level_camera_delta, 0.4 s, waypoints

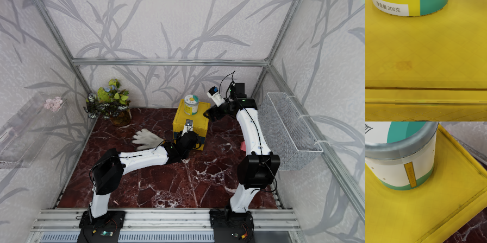R 156 598 573, -49 68 55, 74 0 67, 91. L 42 698 501, 19 40 90, 98 1 -21, 36. Camera 887, 1 77 64, 100 -1 0

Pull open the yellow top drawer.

L485500445500501499464
